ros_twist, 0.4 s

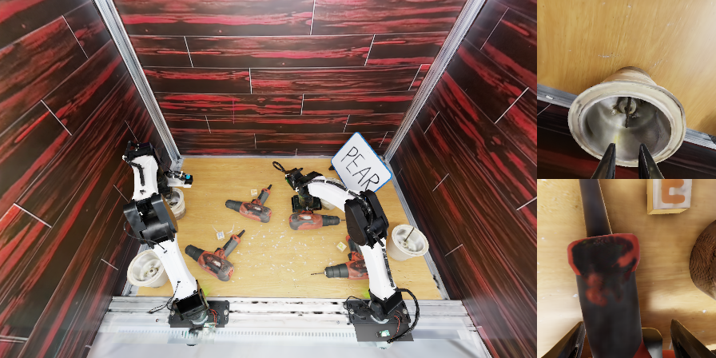R 396 -102 33, 18 -15 -97, 2 -99 16, 74. L 400 477 145, 8 6 -100, -96 -27 -9, 18. Camera -134 62 897, 63 0 -78, 0 -100 -1

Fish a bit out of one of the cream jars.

right_twist: {linear: {x: -0.022, y: -0.003, z: 0.092}, angular: {x: -0.04, y: 0.03, z: -0.02}}
right_gripper: {position: 0.074}
left_twist: {linear: {x: 0.012, y: 0.014, z: -0.038}, angular: {x: -0.02, y: -0.05, z: -0.13}}
left_gripper: {position: 0.018}
